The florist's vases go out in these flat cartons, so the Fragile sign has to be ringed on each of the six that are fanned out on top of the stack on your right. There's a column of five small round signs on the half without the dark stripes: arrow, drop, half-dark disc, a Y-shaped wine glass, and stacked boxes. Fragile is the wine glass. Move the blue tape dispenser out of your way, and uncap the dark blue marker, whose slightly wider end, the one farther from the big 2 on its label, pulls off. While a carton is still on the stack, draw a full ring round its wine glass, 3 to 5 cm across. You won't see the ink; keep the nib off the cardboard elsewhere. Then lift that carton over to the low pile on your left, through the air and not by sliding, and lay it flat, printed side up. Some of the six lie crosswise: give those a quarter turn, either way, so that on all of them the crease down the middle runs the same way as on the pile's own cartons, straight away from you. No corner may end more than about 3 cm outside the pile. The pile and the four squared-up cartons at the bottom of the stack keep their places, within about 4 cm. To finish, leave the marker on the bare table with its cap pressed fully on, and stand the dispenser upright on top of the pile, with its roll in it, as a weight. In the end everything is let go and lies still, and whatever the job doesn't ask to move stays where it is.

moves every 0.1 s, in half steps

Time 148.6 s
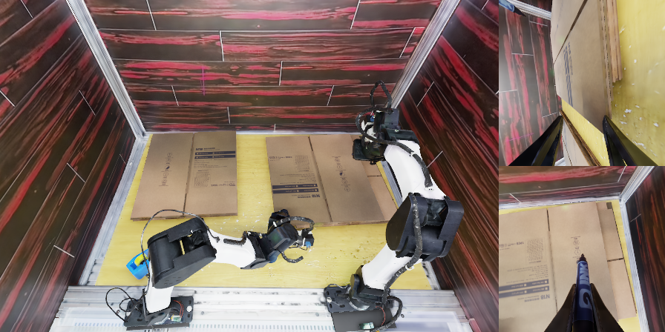C552 R596668393506585553600500490018 L528700347536547581492588453057

R489472408494482502490 L434430479519482482500
R486466406497482503490 L434424481520482479506
R484464405499480503490 L445398485524480469506
R483468408499482503490 L451386491528478461500
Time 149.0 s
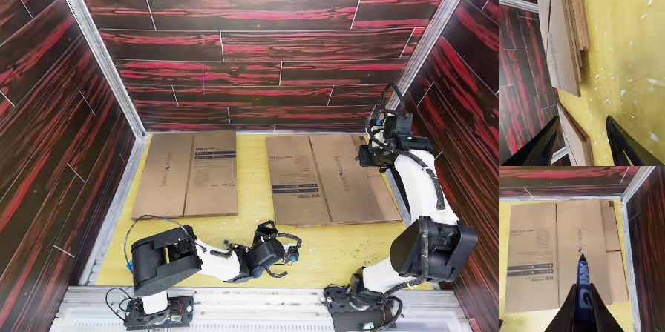C552 R594660382502584555600499497018 L515704338532549581485587453064

R483466408499480503490 L475388508525480460500
R483470410499480503490 L496396521523480461500
R483474414497482503490 L506402530519482462500
R485488431494486502490 L507404529518482465500
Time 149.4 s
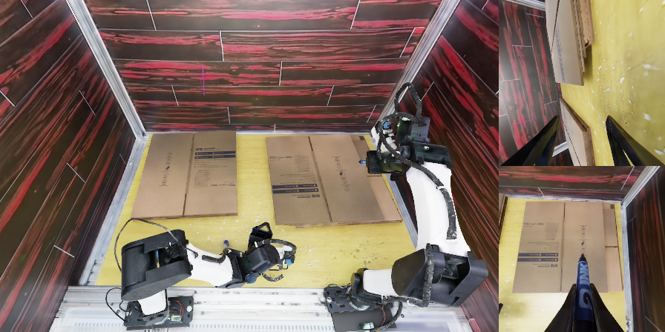C552 R593652371499582557600499504018 L512702337531545583488589456064

R484494439494486502490 L509408527516484465500
R487496447495488504490 L509408527516484465500
R490492448497488503490 L510416524515488468500
R490490452497490503490 L510434520512490476500
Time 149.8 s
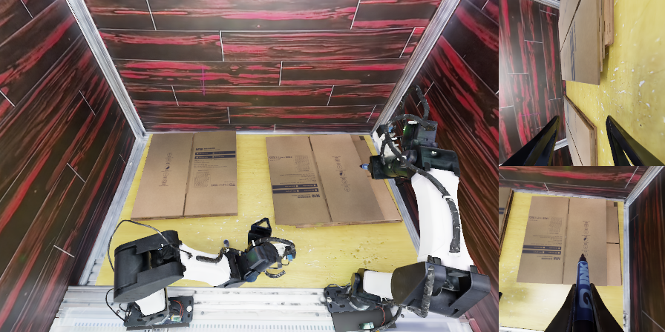C552 R592651366496582556600499509018 L512695338532538587499592460064

R487490458499490503490 L510458513507494484500
R488490464499492503490 L507480508503498492500
R491488467501492504490 L503492503
R493486466501494504490
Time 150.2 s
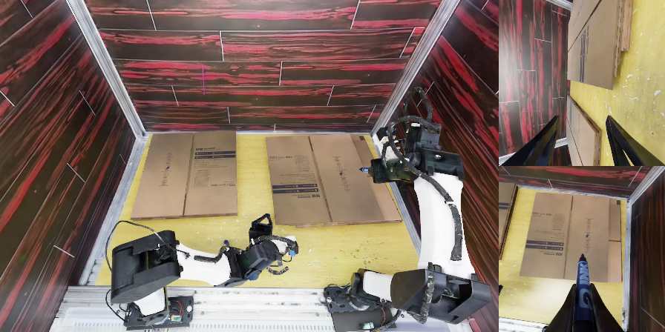C552 R591650362494583556599499511018 L514691339532534588505593463064

R494484468501494504490
R491484471501494504490
R491488478503494503490
R492492480
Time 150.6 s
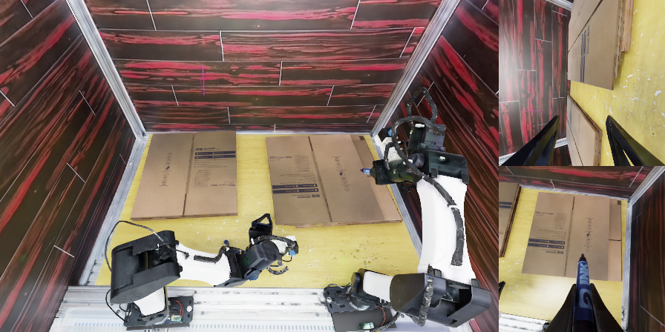C552 R591648360493583556599499513018 L514690339532534588505593463064

R493494483
R496496484
R496498484
R496498484
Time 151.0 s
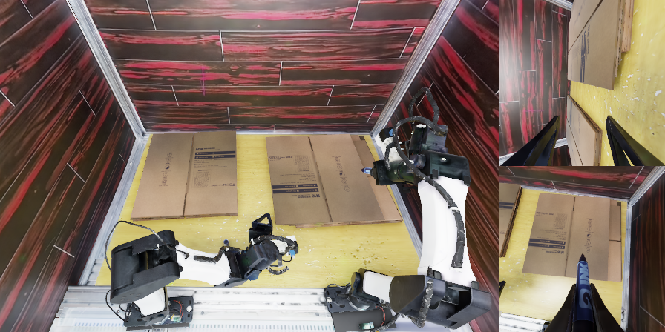C552 R591648360493582557599500513018 L514690339532534588505593463064

R495498487
R494502491
R496506495
R499508498
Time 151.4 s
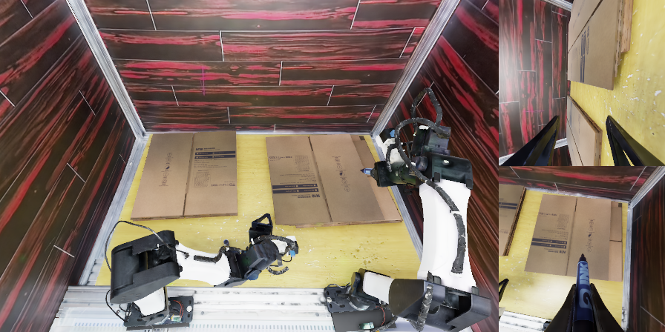C552 R590647358491581557599500515018 L514690339532534588504593463064

R500508500
R502506499
hold
hold
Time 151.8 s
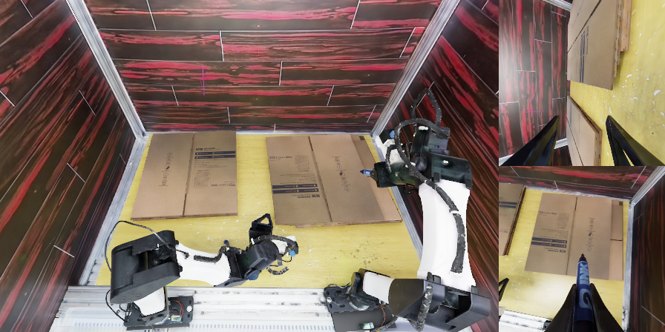C552 R590648358491582557599501514018 L514691339532534588504593462064

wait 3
L510524509506490504500
L519542514510484509500
L523554519513480512500
L512556513513482510500
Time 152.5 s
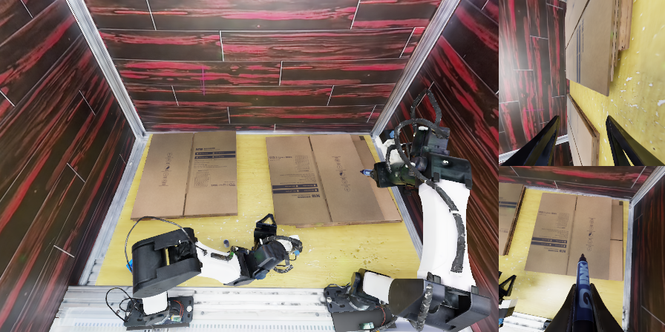C552 R590648358491582557599501514018 L516697342525534591501594465064

L505540507511486506500
L505528502511490500500
L504524500508492499500
L504526499506494500500
